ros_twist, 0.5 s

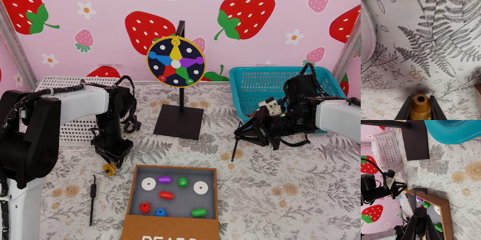R 378 -158 136, 27 75 -60, -24 -55 -80, 14. L 363 196 23, -8 5 -100, -50 -86 -1, 25. Camera -119 0 714, 69 1 -73, 1 -100 0

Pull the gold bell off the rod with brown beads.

right_twist: {linear: {x: -0.030, y: 0.015, z: -0.013}, angular: {x: 0.01, y: 0.07, z: 0.03}}
right_gripper: {position: 0.000}
left_twist: {linear: {x: 0.000, y: -0.001, z: 0.000}, angular: {x: 0.00, y: 0.00, z: 0.00}}
left_gripper: {position: 0.022}
